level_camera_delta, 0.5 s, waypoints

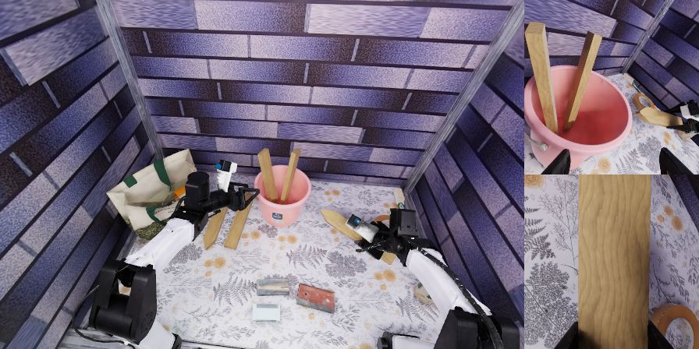R 344 755 448, -24 76 60, 59 -38 71, 48. L -36 611 534, 83 18 53, 55 -45 -70, 69. Camera 885, 0 71 70, 100 -1 0

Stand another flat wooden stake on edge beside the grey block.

R340433460533430479482 L490529395464548503501
